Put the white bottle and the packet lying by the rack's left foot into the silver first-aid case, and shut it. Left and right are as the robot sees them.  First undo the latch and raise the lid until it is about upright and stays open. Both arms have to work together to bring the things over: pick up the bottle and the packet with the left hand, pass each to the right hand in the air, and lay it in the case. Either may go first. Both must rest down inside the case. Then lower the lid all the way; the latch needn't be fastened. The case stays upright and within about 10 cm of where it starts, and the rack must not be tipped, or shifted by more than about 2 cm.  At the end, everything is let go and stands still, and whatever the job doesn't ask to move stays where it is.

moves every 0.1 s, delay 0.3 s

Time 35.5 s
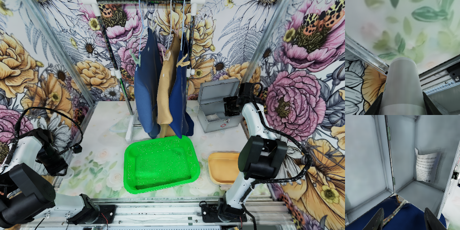C550 R575649385483574565514567427056 L364674304491598482579496439048

R502483495505498499500
R502482495505498499500
R502482495505499499500
R502484496505499499500
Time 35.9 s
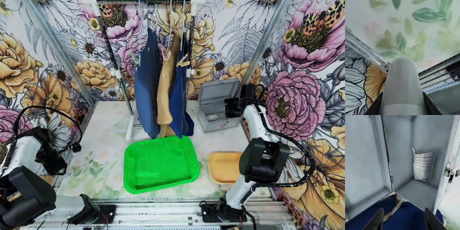C550 R575649383483575564513566426056 L364672304490598484579498439048

R500488497503499499500
R500495499
hold
R500502501
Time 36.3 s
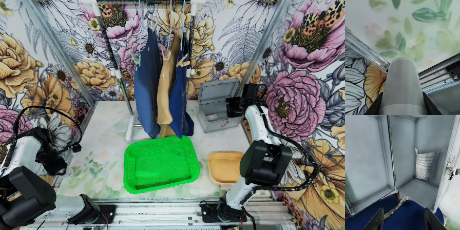C550 R576645382483572567514569429056 L365672304490598484579498439049

R500502501
R500502501
R500502501
R500502501
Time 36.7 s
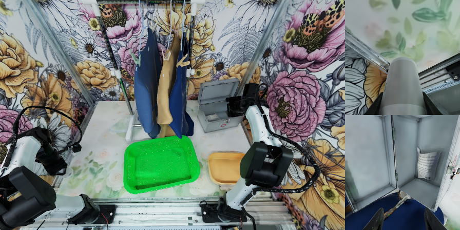C550 R576644382483572568515570430056 L365672304490598484579498439049

R500502501
R500502501
R500502501
R500502501
L519494506504497491490
L539488512508495482490
R500493495510495497524 L560475522515494474490
R500484489519490494524 L573466528519494470490
R501485463526487492513 L577459535523494469490
R503478443532485491500 L576457539525494469490
R490479432532486492500 L574457541525494468490
